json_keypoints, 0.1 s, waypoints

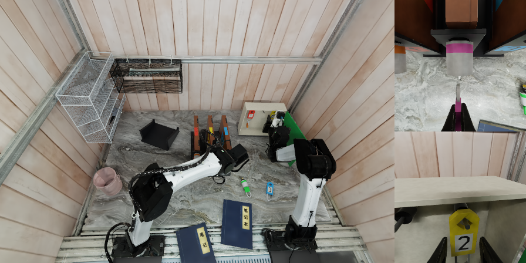R 559 -354 151, 98 -21 1, -21 -98 1, 40. L 272 -10 131, 42 5 -91, 2 -100 -5, 5. Camera -106 90 878, 62 -3 -78, -4 -100 1
{"right": {"points": [441.2, -328.3, 149.7, 564.8, -324.3, 151.3, 552.2, -382.7, 151.6]}, "left": {"points": [222.2, -16.4, 239.7, 272.5, -22.5, 130.2, 272.1, 2.7, 131.5]}}

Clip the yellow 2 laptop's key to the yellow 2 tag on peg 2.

{"right": {"points": [443.8, -328.5, 147.1, 567.4, -324.8, 147.6, 554.8, -383.1, 148.1]}, "left": {"points": [222.8, -17.2, 240.1, 273.1, -20.4, 130.7, 273.0, -0.4, 131.9]}}
